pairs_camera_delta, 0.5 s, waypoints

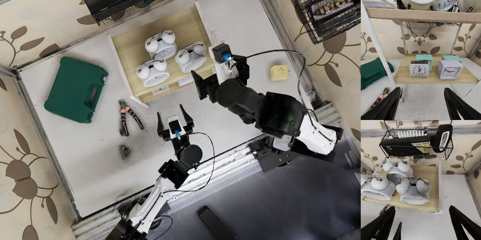R 80 -142 679, -43 -68 59, 88 -47 9, 94. L -34 -27 890, -32 -92 22, 94 -33 1, 77. Camera 1104, 0 -5 -100

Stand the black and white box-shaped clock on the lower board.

R: rotation rx=+0.0 ry=+0.1 rz=+0.0 grip=+1 | L: position x=-7 y=+14 z=+7 rotation rx=-1.0 ry=-0.9 rz=-1.5 grip=+1
